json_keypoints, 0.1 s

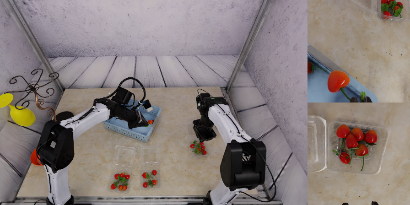R 283 -284 137, -1 1 -100, -96 -29 1, 20. L 363 -22 146, 4 -72 -69, -96 -23 18, 4. Camera -131 -67 874, 66 0 -75, 0 -100 -1
{"right": {"points": [283.9, -285.1, 257.2, 301.5, -278.7, 137.1, 263.6, -290.3, 137.4]}, "left": {"points": [358.1, 64.1, 229.0, 351.7, -24.9, 147.9, 375.1, -19.2, 143.5]}}

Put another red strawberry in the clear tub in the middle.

{"right": {"points": [283.8, -285.1, 257.2, 301.7, -278.5, 137.0, 263.1, -290.3, 137.4]}, "left": {"points": [318.2, 58.0, 245.1, 311.8, -18.1, 152.0, 331.7, -16.2, 151.2]}}
